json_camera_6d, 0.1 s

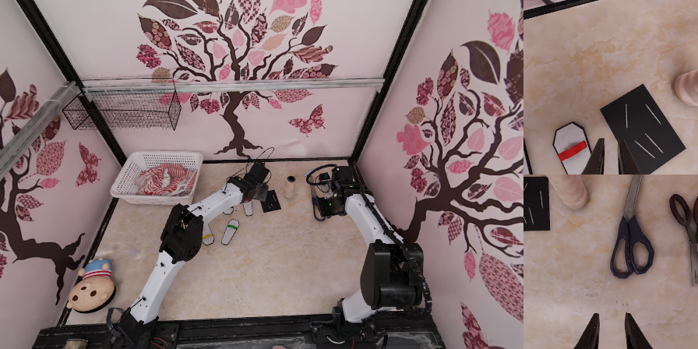R 235 127 894, -9 30 95, 97 -17 14, 26. L -13 71 1033, 18 9 98, 96 22 -20, 15. Camera 894, 0 -66 -75
{"right": {"position": [0.235, 0.127, 0.894], "rotation": [-0.208, -0.939, 0.273, 0.974, -0.174, 0.144], "gripper": 0.026}, "left": {"position": [-0.013, 0.071, 1.033], "rotation": [0.228, -0.972, 0.047, 0.957, 0.215, -0.196], "gripper": 0.015}}

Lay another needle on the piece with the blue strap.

{"right": {"position": [0.235, 0.127, 0.894], "rotation": [-0.208, -0.939, 0.273, 0.974, -0.174, 0.144], "gripper": 0.026}, "left": {"position": [0.001, 0.079, 1.039], "rotation": [0.219, -0.974, 0.055, 0.961, 0.206, -0.184], "gripper": 0.016}}
